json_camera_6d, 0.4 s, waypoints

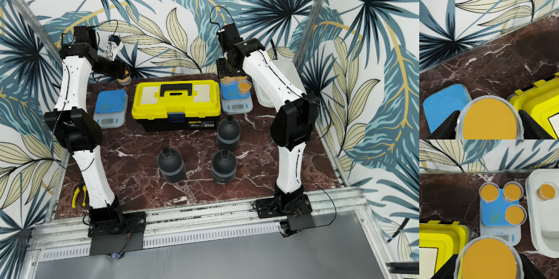R 83 -267 860, -1 -11 99, 100 -10 0, 62. L -359 -278 898, 23 -9 97, 94 29 -20, 62. Camera 852, -2 -51 -86
{"right": {"position": [0.083, -0.267, 0.860], "rotation": [-0.098, -0.990, -0.105, 0.995, -0.099, -0.003], "gripper": 0.062}, "left": {"position": [-0.359, -0.278, 0.898], "rotation": [0.260, -0.954, -0.150, 0.937, 0.287, -0.198], "gripper": 0.062}}

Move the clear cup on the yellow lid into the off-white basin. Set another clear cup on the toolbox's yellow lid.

{"right": {"position": [0.131, -0.298, 0.863], "rotation": [-0.105, -0.982, -0.156, 0.993, -0.112, 0.038], "gripper": 0.055}, "left": {"position": [-0.312, -0.286, 0.841], "rotation": [0.280, -0.942, -0.185, 0.926, 0.315, -0.205], "gripper": 0.055}}
